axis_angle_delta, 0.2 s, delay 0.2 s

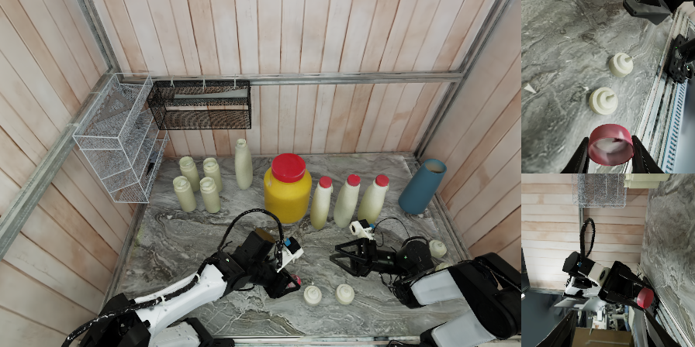R 213 -71 181, 13 99 7, 2 6 -100, 62. L 158 48 117, 7 -72 -69, -79 -46 41, 38. Camera -139 101 911, 66 4 -75, 3 -100 -3

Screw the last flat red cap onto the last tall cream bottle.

right position: -1.7 1.2 -0.4; rotation: -0.15 0.12 0.98 4.0
left position: 1.5 -2.9 6.0; rotation: -0.76 -0.55 -0.33 34.7; gripper: 0.0
